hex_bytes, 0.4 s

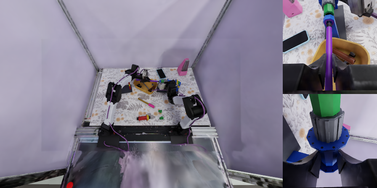R 287 820 615, 9 27 96, 2 -96 27, 34. L 64 823 641, 95 30 -6, -13 22 -97, 15. Camera 958, -2 86 51, 100 2 0

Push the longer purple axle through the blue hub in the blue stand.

80578781C800800800FFF800800800800800800FFF
